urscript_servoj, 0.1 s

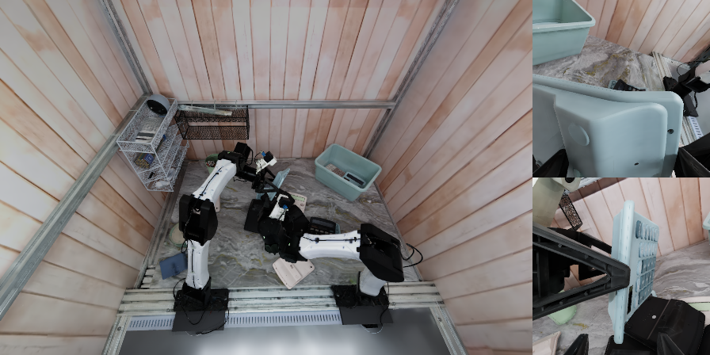R joints 69 100 59 25 71 36, 295 26 227, 99 -4 -12, -8 -93 -36, 49. L joints -19 120 114 -67 68 47, 368 16 252, -19 -91 -38, -92 3 38, 78. Camera -120 66 893, 63 -2 -78, -3 -100 0
servoj([1.2109, 1.7498, 1.0342, 0.4311, 1.2313, 0.6301]) # right
rq_move(110) # right
servoj([-0.3231, 2.0903, 1.9870, -1.1744, 1.1791, 0.8259]) # left
rq_move(26) # left

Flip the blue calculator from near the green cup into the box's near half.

servoj([1.2227, 1.7461, 1.0416, 0.4214, 1.2589, 0.6512]) # right
rq_move(109) # right
servoj([-0.3237, 2.0992, 1.9933, -1.1695, 1.2420, 0.8434]) # left
rq_move(94) # left
